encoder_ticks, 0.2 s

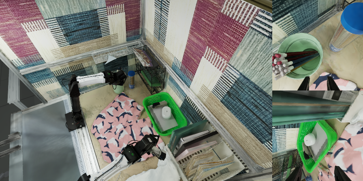R joints 11 86 72 -22 -1 79, 441 -215 233, 79 18 -59, -53 -29 -80, 53. L joints -4 103 95 -55 -35 -46, 434 371 207, 40 54 -74, 78 -62 -2, 29. Camera 199 -425 1152, 27 54 -80, 90 -44 0
2169,3025,2866,1801,2036,2951,53,2002,3218,3134,1421,1654,1521,29

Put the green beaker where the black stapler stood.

2169,3025,2866,1801,2036,2951,53,2038,3319,3263,1366,1622,1458,28
